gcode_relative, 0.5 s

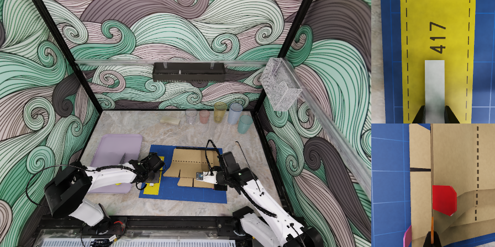R 185 -181 102, 30 40 -86, 95 -5 31, 1. L 229 116 24, 35 -2 -93, -4 -100 0, 18. Camera -127 -68 887, 65 1 -76, 1 -100 0

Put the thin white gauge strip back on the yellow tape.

T1 G91 G1 X-14.5 Y0.2 Z-46.4 A0.0 B0.0 C0.0 S0.0
T2 G91 G1 X-0.3 Y-0.1 Z0.3 A0.1 B0.2 C0.0 S12.1
